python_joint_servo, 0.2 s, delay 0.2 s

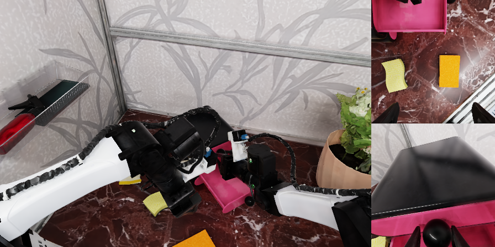R joints 38 115 66 30 -9 9, 433 58 149, 66 69 -32, 66 -72 -20, 34. L joints -39 75 77 -71 2 6, 211 122 227, 25 -25 -94, -71 -70 0, 81. Camera -110 29 760, 72 20 -66, 27 -96 0
right.servo_j([0.658, 1.999, 1.152, 0.519, -0.148, 0.163])
right.gripper.move(0.034)
left.servo_j([-0.681, 1.304, 1.336, -1.240, 0.041, 0.100])
left.gripper.move(0.081)

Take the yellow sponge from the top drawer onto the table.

right.servo_j([0.654, 1.991, 1.139, 0.529, -0.156, 0.165])
right.gripper.move(0.000)
left.gripper.move(0.082)
